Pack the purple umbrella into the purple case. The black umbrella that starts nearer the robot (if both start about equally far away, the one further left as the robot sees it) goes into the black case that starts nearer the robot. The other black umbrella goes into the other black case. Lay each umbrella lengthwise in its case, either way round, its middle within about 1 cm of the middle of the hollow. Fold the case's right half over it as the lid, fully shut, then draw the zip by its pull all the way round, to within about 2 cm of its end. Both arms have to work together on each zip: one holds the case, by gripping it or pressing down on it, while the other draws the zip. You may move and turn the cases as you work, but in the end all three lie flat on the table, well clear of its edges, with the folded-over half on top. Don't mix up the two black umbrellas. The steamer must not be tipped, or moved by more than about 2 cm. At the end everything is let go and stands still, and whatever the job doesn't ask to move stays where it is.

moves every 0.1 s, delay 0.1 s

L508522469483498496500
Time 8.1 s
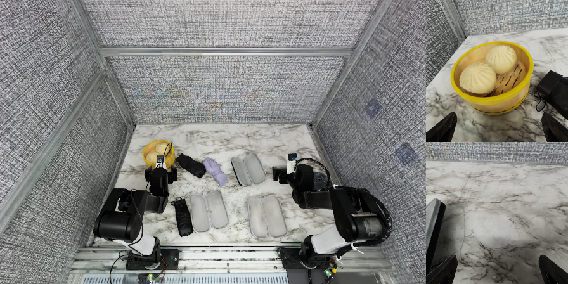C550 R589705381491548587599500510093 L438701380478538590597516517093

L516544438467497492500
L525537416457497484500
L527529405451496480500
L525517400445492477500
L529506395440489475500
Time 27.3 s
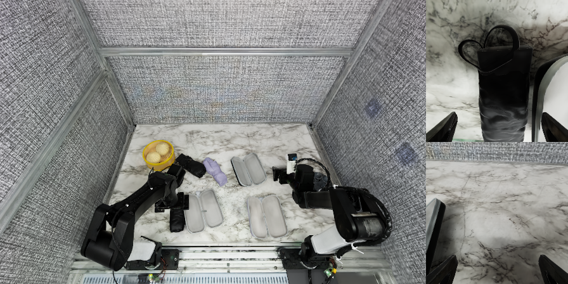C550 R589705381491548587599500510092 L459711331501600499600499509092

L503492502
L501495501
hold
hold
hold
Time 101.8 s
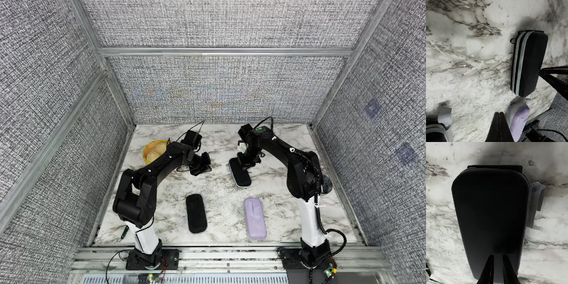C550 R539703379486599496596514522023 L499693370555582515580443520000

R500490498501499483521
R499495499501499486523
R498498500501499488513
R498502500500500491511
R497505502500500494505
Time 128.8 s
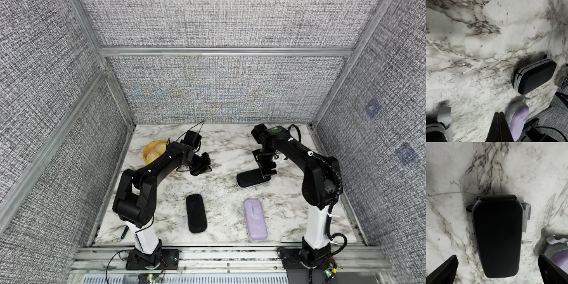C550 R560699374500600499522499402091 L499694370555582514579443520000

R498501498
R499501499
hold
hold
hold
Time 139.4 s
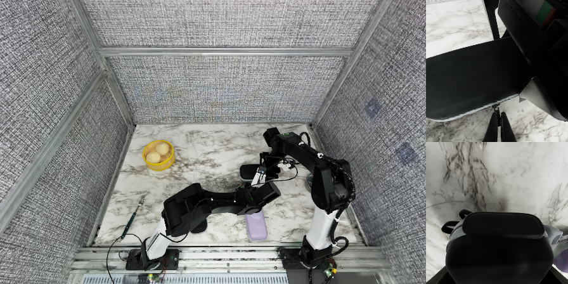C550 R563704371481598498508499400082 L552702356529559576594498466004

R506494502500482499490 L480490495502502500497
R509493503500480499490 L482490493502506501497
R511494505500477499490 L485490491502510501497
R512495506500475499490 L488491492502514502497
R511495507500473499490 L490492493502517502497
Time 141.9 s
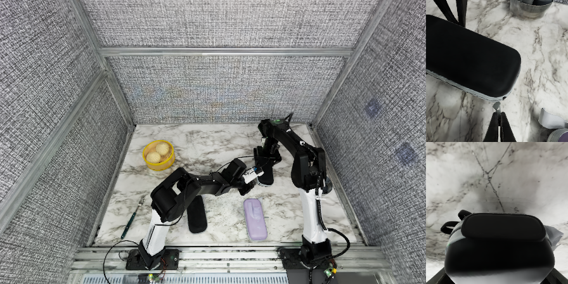C550 R568711387497599486600502498082 L554710361577560521529496404003

R504511490495485497490 L508506514503505501498
R504510490495487497490 L507505515503504501498
R503509489495489497490 L505505516503503501498
R502508487494490497490 L503503514503502501498
R502507487494491497490 L503502514503502500498
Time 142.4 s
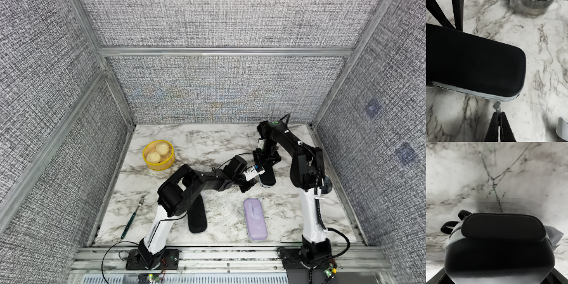C550 R569713387500599486600501508082 L555712365578559518526496403003

R502506487494492497490 L503502514504501501498
R502507487494493498490 L503503511504501501498
R502507487494493498490 L502503511504501501499
R501507487494494498490 L502503512504501501499
R501508487494494498490 L502503513504501501499
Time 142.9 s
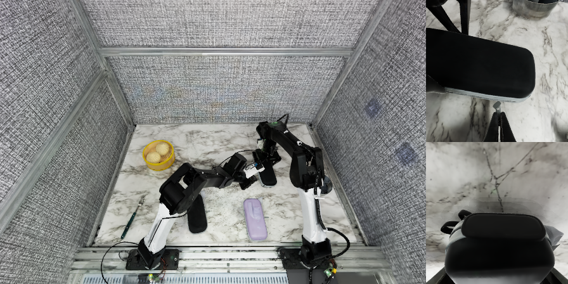C550 R569714386502599485599501514081 L556713369579559518526496403000

R500507488494495498490 L501505509504501502500
R501506491495496498490 L504498505504501501500
R501505492496498498490 L508490504505502499500
R500500500500500500490 L500500500500500500500
hold
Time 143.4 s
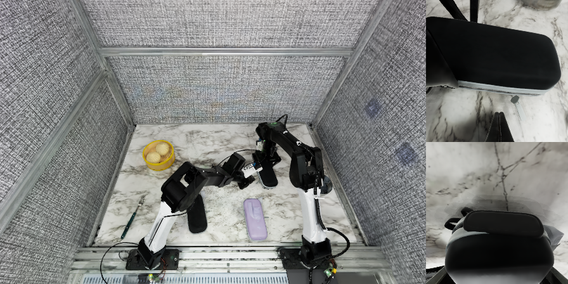C550 R569714385502599483599501517081 L554716370577561518527494404000

hold
hold
L502499498
L502499498
L502499498
L503499499
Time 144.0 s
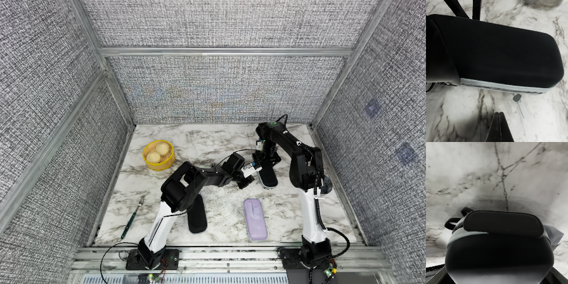C550 R569714385502599483599501517081 L553716370577561518527494404000

L503498499
L502498499
L495494505502496499500
L487489510504491498500
L483485506505483498514
L483475503506477497509
L487472493506474498515
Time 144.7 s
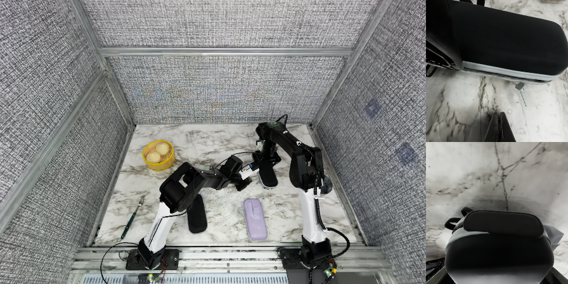C550 R569714385502599483599501517081 L547719368572563528540495408012

L495469486507474497507
R500504500499500499490 L505465480508481496514
R500508500 L509464479508486495509
R500512500497500498490 L506468493507490494505
R500515500497500498490 L502474503506492495500
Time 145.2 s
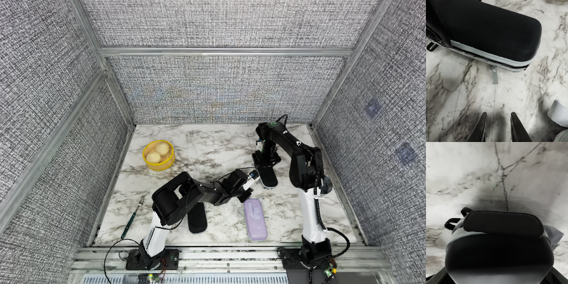C550 R569715385502599483599501517081 L549714356567563539551499414025

R500514500497500498490 L499479510504493495500
R500510500 L499481510504495496500
R500510500 L500481508504496496500
R500510500 L501481508504497496500
R500510500 L501482506503497496500
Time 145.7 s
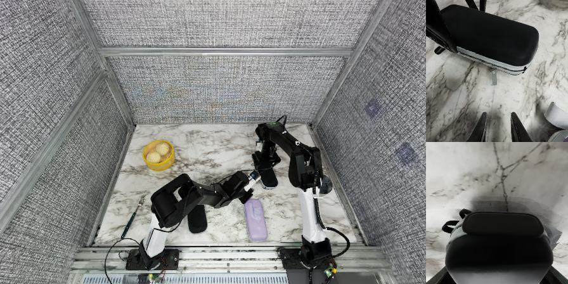C550 R569715385502598482599501517081 L548713357566561544555500416025

R500510500 L501486505502498497500
R500510500 L500493503
R500509500
R500509500
R499509500
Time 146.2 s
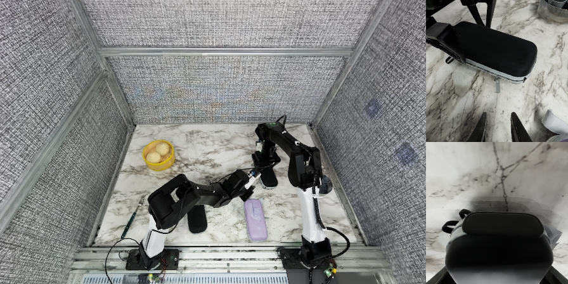C550 R569716385503598481599500517081 L549709359567558546557500418025

R499509500
R500509500
R500509500
R500509500
R500509500
R500509500
R499509500
R499509500 L506507504
R500509500 L513511508499502501500
R500509500 L518515512
R500509500 L519519513
R500509500 L515521509
R500509500 L514520507
R500509500 L513517505
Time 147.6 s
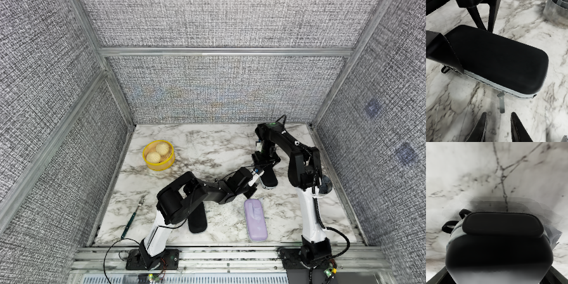C550 R569716385503598481599500517081 L555712364567558547557500418025

R500509500 L513517505
R500509500 L509514503
R500509500 L506512500
R500509500 L503510498
R500509500 L503509498
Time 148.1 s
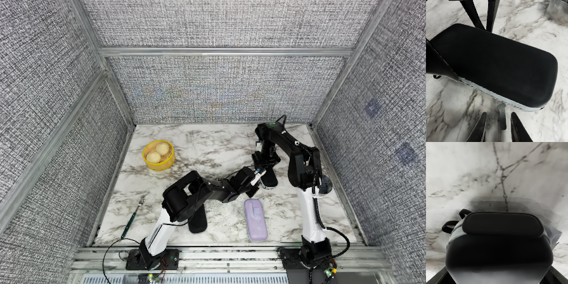C550 R569716385503598481599500517081 L557714366567558546557500418024

R500509500 L503509498499502501492
R500509500 L503509498499502501492
R500509500 L503508499499501501486
R500509500 L502505499500501501488
R500509500 L502501499500501501490
R500509500 L501499500501501500494
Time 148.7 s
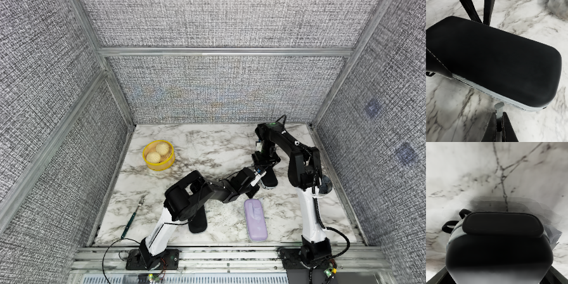C550 R569716385503598481599500516082 L558717365567559545556499417004

R500509500
R500509500
R500509500
R500509500
R500509500
R500509500
R500509500
R500509500
R500509500
R500509500
R500509500
R500509500
R500509500
R500509500
R500509500
R500509500
R500509500 L502500497500506500498
R500509500 L504501494500512501498
R500509500 L503501497499515501498
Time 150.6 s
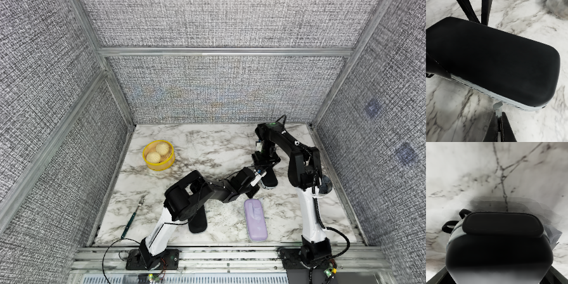C550 R569716385503598481599500517082 L557717365569559542552500414004

R500509500 L502502500499516501498
R500509500 L501502502499516501498
R500509500 L500502503499515501498
R500509500 L500502504499513501498
R500509500 L500501504499510501498
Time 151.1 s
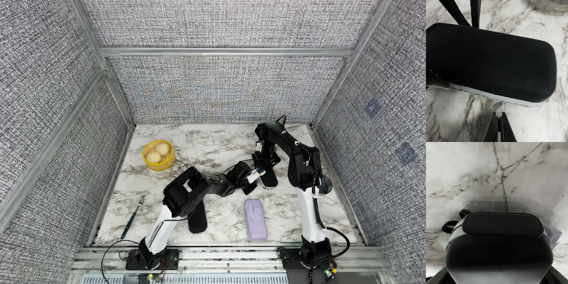C550 R569716385503598481599500517082 L557717368575559530537500407004

R500509500 L500501505499508500498
R500509500 L501501503499505500498
R500509500 L501500504499504500498
R500509500 L500499506
R500509500 L500499506
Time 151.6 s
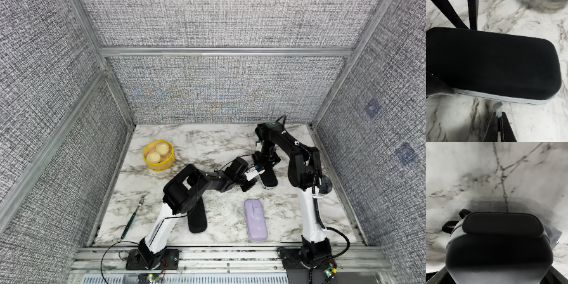C550 R569716385503598481599500517082 L557717370577559525531500405004

R500509500 L501499505
R500509500 L501499503
R500509500 L501499502
R500509500
R500509500
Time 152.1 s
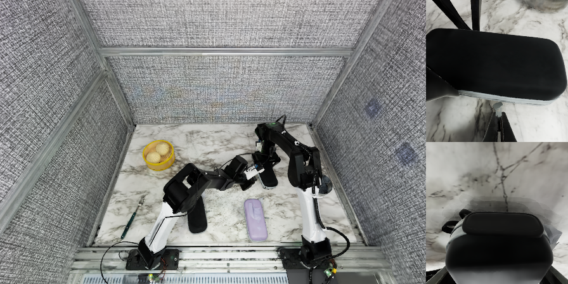C550 R569716385503598481599500517082 L556717371577559525530500405004

R500509500
R500509500
R500509500
R500509500
R500509500
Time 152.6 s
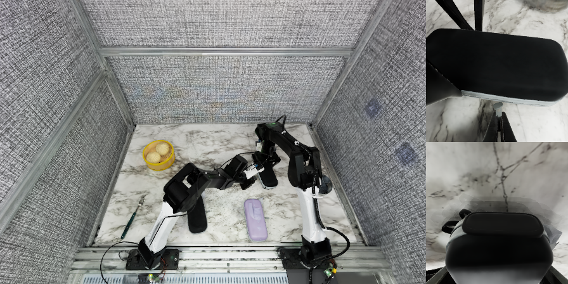C550 R569716385503598481599500517082 L556717371576560525531500405004

R500509500
R500509500
R500509500
R500504500 L500502499
R500499500 L501504499500501500498
L500504500
L500503500
R500499500500500500514 L500503499
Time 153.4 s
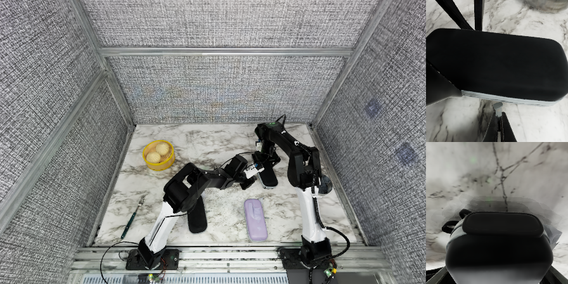C550 R569716385504598481599500517082 L556717371577559524531499405004

R500499500500500500511 L500504499
R499499499500500500509 L500503500
R499497500 L499503499
R499492501 L499503499
R500491502 L499503499
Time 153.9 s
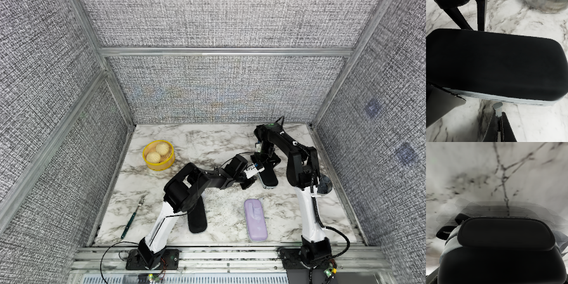C550 R569718385505598479599499517091 L557717372577559524530500405004

R500483504 L499503499
R500475507504501500500 L499503499
R498468515507500501500 L499503499
R498467520510499501500 L499503499
R503467521512498501500 L498503499
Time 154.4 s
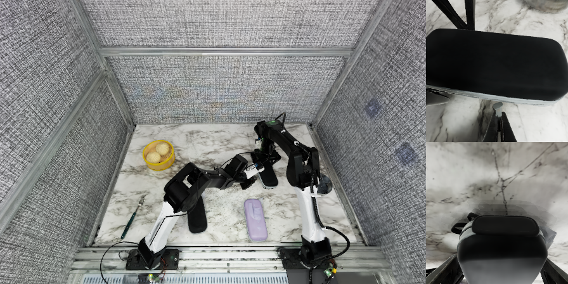C550 R567711390503599487599500517091 L557717372577559524530500405004

R509468519513497501500 L498503499
R521467517514497502500 L498503498
R529461520519496503500 L498503498
R541458528527498504500 L498503499
R546459537533500504500 L498502499
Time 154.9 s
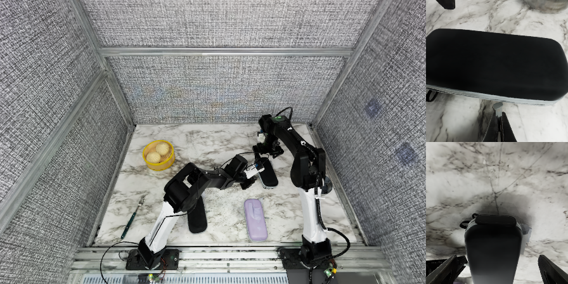C550 R575702394499600502598500518091 L557717372577559524530500405004

R542464517538500504500 L498502498
R535467495540499505500 L498502499
R526471470541500505500 L499502499
R518467469545502505500 L499502499
R506471474547503505500 L499502499
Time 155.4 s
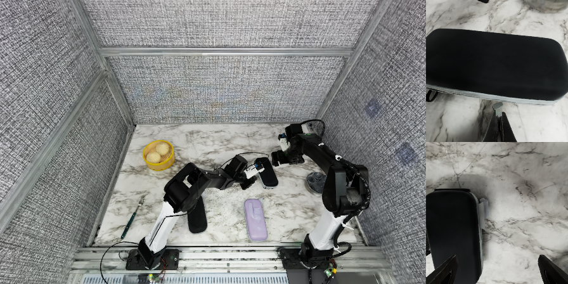C550 R589699375496593536599499513091 L557717372577559524530500405004

R498477475545505504500 L499502499
R486484480543505505500 L499502499
R478488482541506505500 L499502499
R471492487536503506500 L499502499
R469494490531501506500 L499502499
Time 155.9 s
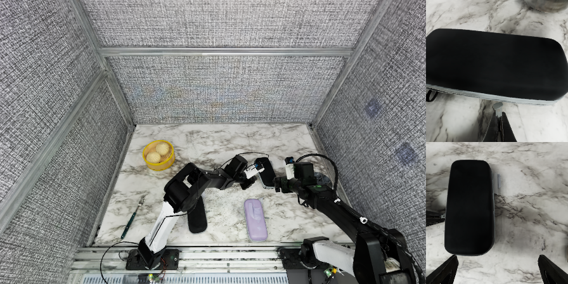C550 R582704357492575566599499513091 L557717372577559524530500405004

R474499497522500505500 L499502499
R478505501514499503500 L499502499
R490497509510502502500 L499502499
R496490512509503502500 L499502499
R500484514510504502500 L499502499
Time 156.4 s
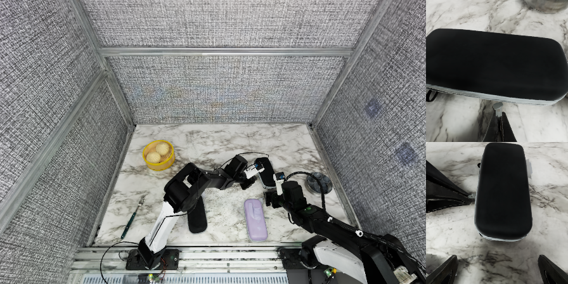C550 R573711352487569572598499518091 L557717372577559524530500405004

R501485512509504502500 L499502499
R501487510508503502500 L499502499
R501489509507503501500 L499502499
R501490507506502501500 L499502499
R500493505504501501500 L499502499
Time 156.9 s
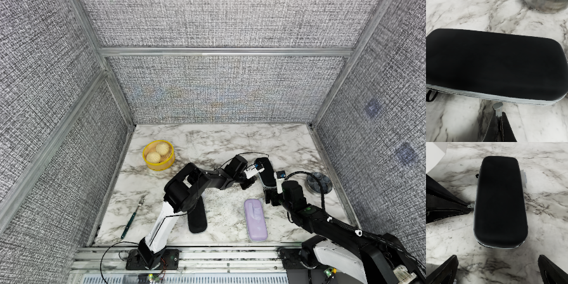C550 R574708354489564576599499516091 L557717372577559524530500405004

R500496503 L499502499
R500498501 L499502499
L499502499
L499502499
L499502499
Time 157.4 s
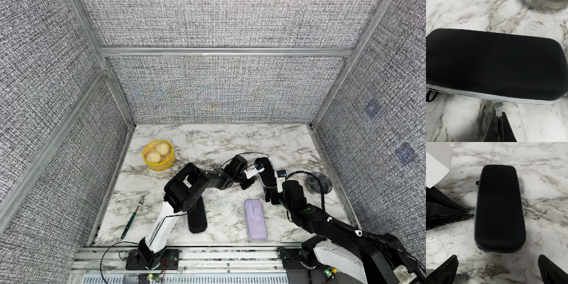C550 R573707355488562577599499515091 L557717372577559524530500405004

R498499512503499501500
R495497525507497503500
R494504530506497502500
R492508530505497502500
R490507529504497501500
R489507530504497501500
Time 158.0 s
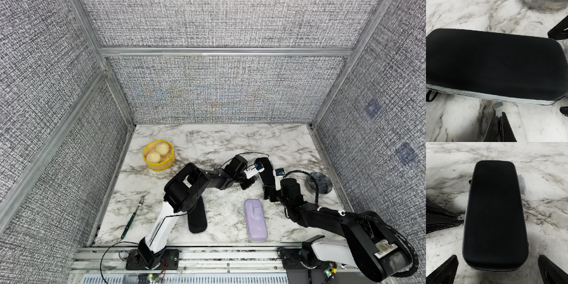C550 R574715362489564576599499515091 L557717372577559524530500405004

R491507528503497501500
R493510524501498500500
R494505517
R494499512
R495495509502497501500
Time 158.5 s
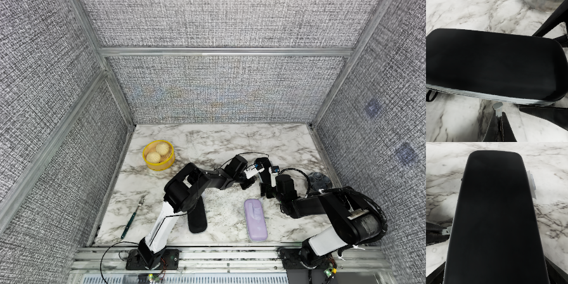C550 R573719367490564576599499514091 L557717372577559524530500405004

R496496507
R496497506501498500492
R496498506501498500492
R496499505501498500484
R498500502500499500484
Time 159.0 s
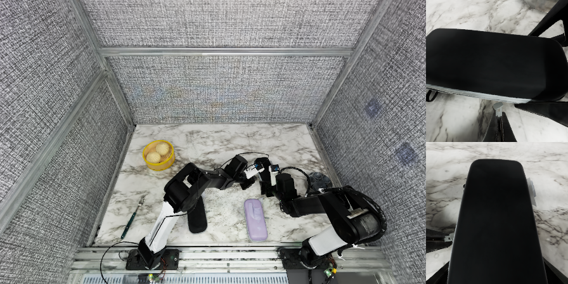C550 R572718369488563577599499516082 L557717372577559525530501405004

R499501500499499500484
R499501500499499500492
R499501500499499500492
R499501500499499500492
hold
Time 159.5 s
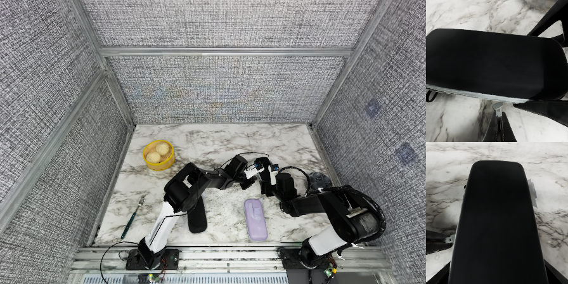C550 R572718369488563577599499516082 L557717372577559525530500405004

hold
hold
hold
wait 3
R494497497500493500490 L498495500500502500498
R489494494499486500490 L496490500500505500498
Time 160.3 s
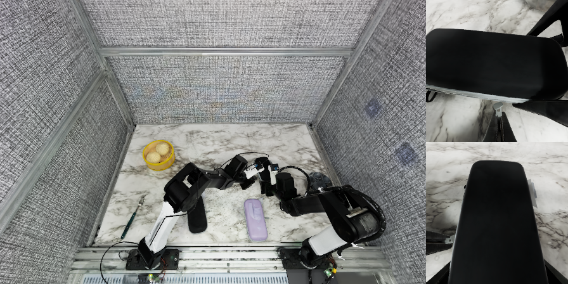C550 R572718369487563576599499517082 L557717372577559525530500405004

R488494492499482500490 L492490504500506500498
R488495490500481500490 L489491508500506500498
R487496489501480500490 L484491514502505499498
R487496489501479500490 L481491518502504499498
R487497487501478500490 L477490521502502499498
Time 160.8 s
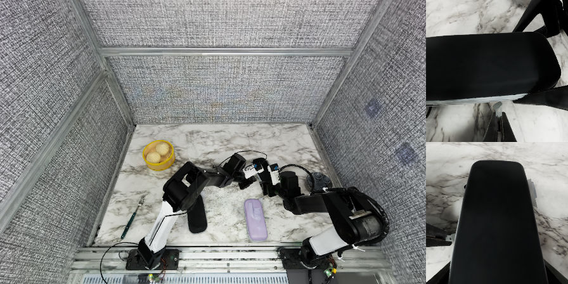C550 R571718368475565572594500533082 L555717370579559515520498402004

R488497487501478500490 L473490524502501499498
R488497487501478501490 L470491524502501499498
R488497486500478501490 L467491524502501500498
R488498486500478501490 L465491522502501500498
R489498487500479502490 L464491520503501500498
